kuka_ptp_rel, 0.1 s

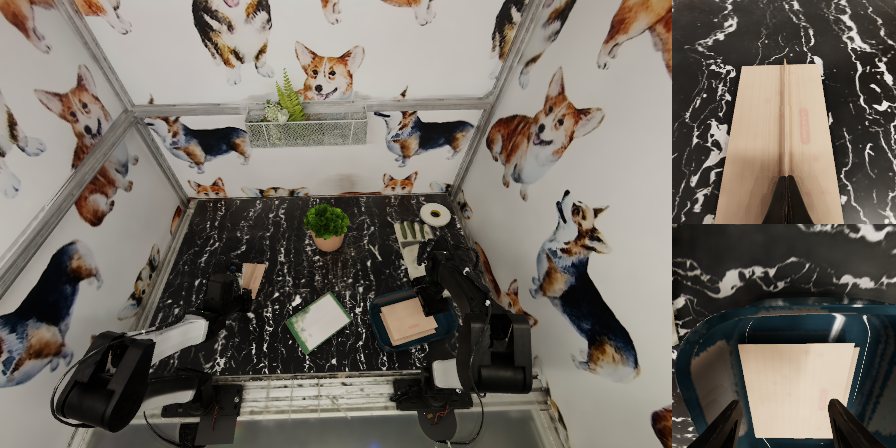R joints -5 79 51 -59 0 74, 225 -320 69, 3 -2 -100, -97 -22 -2, 64. L joints -15 74 19 11 -5 -5, 302 246 30, 70 -8 -71, -12 -99 -1, 2. Camera -128 -49 884, 64 -1 -77, -3 -100 -1

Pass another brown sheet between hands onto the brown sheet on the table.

R: PTP_REL {A1 0.16, A2 0.83, A3 -1.38, A4 1.91, A5 0.03, A6 0.14}
R: GRIP(65.0)
L: PTP_REL {A1 -0.08, A2 0.25, A3 -0.10, A4 0.36, A5 -0.27, A6 0.11}
L: GRIP(0.0)
